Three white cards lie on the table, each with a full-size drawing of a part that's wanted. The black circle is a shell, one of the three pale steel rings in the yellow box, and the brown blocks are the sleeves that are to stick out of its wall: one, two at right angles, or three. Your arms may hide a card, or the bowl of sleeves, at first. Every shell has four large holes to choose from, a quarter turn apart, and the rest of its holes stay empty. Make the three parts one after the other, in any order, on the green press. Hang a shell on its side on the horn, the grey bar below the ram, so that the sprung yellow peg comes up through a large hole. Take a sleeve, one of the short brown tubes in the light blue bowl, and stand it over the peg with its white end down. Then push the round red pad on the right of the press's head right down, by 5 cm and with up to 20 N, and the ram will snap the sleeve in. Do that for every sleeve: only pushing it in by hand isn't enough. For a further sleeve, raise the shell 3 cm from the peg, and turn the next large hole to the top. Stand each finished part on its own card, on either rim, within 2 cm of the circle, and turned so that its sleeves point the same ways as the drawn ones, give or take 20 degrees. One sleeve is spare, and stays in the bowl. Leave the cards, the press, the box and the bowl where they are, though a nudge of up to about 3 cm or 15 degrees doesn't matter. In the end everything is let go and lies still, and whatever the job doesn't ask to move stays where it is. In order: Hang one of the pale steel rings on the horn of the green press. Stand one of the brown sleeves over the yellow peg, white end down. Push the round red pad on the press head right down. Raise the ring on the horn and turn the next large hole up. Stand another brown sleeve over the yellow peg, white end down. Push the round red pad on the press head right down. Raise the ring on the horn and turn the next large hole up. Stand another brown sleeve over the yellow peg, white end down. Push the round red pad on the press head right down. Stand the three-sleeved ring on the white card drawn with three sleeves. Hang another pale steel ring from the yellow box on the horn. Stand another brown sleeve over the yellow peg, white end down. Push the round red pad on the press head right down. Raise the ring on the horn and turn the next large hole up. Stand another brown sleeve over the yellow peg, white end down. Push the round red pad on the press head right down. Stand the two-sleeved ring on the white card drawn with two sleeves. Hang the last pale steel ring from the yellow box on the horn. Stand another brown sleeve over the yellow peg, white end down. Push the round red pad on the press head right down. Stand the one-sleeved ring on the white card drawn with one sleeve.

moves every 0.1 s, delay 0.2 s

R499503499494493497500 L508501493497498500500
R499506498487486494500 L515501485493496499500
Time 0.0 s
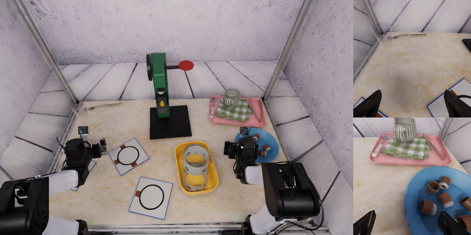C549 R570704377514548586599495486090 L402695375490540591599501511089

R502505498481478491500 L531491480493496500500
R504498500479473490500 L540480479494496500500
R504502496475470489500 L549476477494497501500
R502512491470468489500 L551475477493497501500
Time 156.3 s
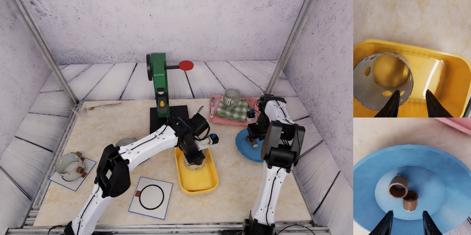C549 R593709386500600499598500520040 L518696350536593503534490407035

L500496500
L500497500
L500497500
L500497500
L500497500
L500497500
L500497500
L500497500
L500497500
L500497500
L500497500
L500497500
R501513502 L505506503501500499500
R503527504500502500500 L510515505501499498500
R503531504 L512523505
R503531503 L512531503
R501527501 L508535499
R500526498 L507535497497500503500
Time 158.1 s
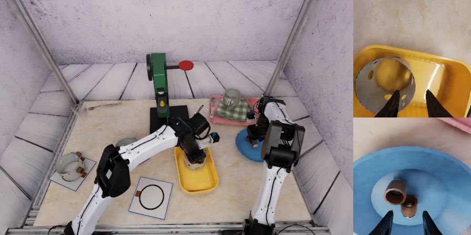C549 R594712387501600501598499520040 L520696352539592506535491407035

R499523497497501500500 L505531497497501503500
R500519498497501500500 L503529498497501503500
R500517499497501500500 L503527498497501503500
R499516499497501501500 L502526497497501503500
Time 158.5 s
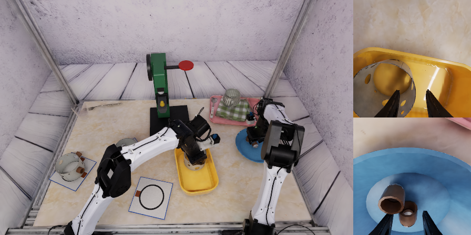C549 R594715387501600502598499519040 L521699352540592506535491407035

R499516498497501501500 L502526497497501503500
R499516498497501501500 L502526497497501504500
R499515498497501501500 L501524497497501503500
R499512497497501501500 L500516497498500503500
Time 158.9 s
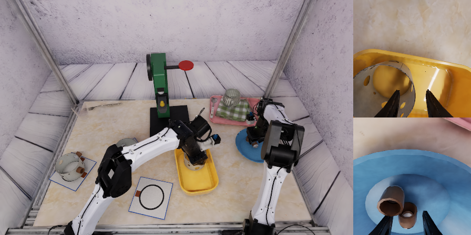C549 R594716387501600502598499519040 L521700352540592506535491407035

R499506498 L500505499
hold
hold
hold
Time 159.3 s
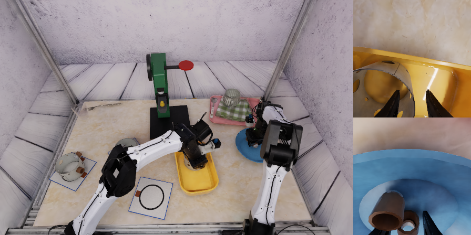C549 R594719387500600499598500518040 L522705351537593503535490407035

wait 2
L499499500500500500465
L499499500500500500465
L499499500500500499486
hold
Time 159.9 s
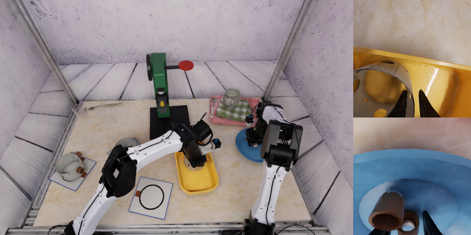C549 R594719387500600499598500518040 L522706351536593504535490407010

hold
hold
hold
hold
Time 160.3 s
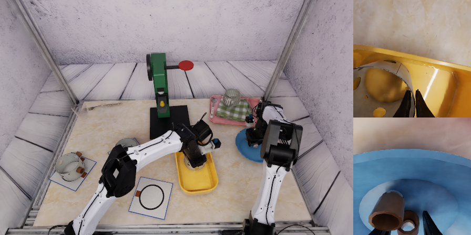C549 R594719387500600499598500518040 L521705351536593504536490407005

hold
hold
L500467497501500497496
L499435494503500494496
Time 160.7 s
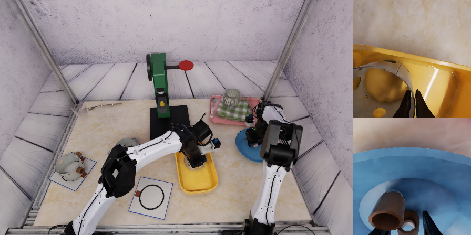C549 R594719386500600499598500518040 L521706351537593504536490407005

L495421488502500495496
L493410485504500494496
L492410485507499494496
L490418484508499496496
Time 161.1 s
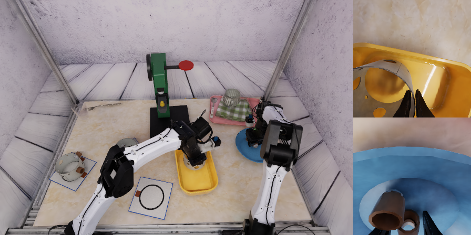C549 R594719386500600499598500518040 L521698350538593503535489407005

L486428490519499498496
L481435497531498500496
L470441501540497502496
L467439512547497501496
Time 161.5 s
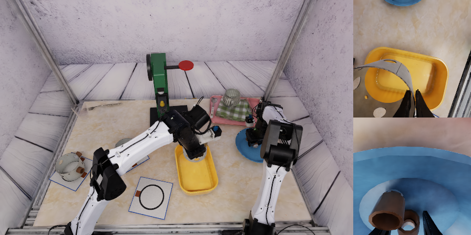C549 R594719386500600499598500518040 L518679347541591510535495406005

L467443524552496499496
L467447533554494499496
L470454537555493499496
L474456537555493499496
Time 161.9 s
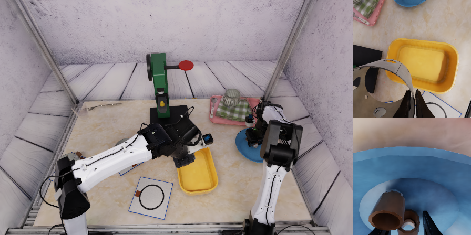C549 R594719386500600499598500518040 L506671343538584539532528409005

L477458539552493498496
L478456539549492497496
L483454538546493495496
L485453537543493494496
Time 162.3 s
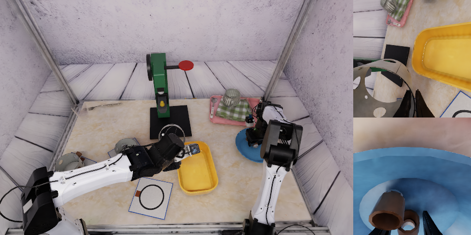C549 R594719386500600499598500518040 L494674349534564569528563428005

L487462538539493494496
L490470537537494496496
L493472536535496495496
L495476534533497495496
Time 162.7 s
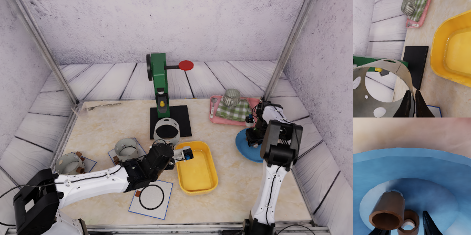C549 R594719386500600499598500518040 L489678357533542585526583450005

L495474534532498495496
L497471534533499494496
L499469538533500493496
L500470540533499493496
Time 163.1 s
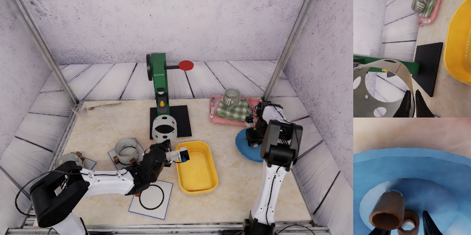C549 R594719386500600499598500518040 L486685367532524592521593469005

L499482541525499494496
L499492541518498496496
L499491532512498496496
L499492523508497497496
